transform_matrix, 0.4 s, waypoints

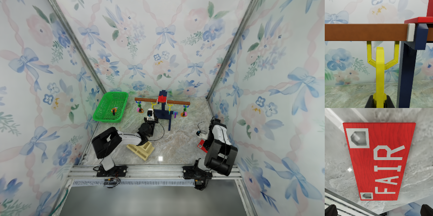R 172 -426 75, -13 -17 -98, 77 -64 0, 91. L 373 19 250, 99 -9 14, -9 -100 0, 12. Camera -121 -56 898, 63 0 -78, 0 -100 0
right matrix: 0.628 0.766 -0.134 0.172 0.748 -0.642 -0.165 -0.426 -0.213 0.003 -0.977 0.075; gripper: 0.091
left matrix: -0.143 -0.095 0.985 0.373 0.011 -0.996 -0.094 0.019 0.990 -0.002 0.144 0.250; gripper: 0.012

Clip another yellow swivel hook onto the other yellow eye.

right gripper: 0.092
left matrix: -0.132 -0.107 0.986 0.374 0.003 -0.994 -0.108 0.016 0.991 -0.011 0.131 0.245; gripper: 0.000
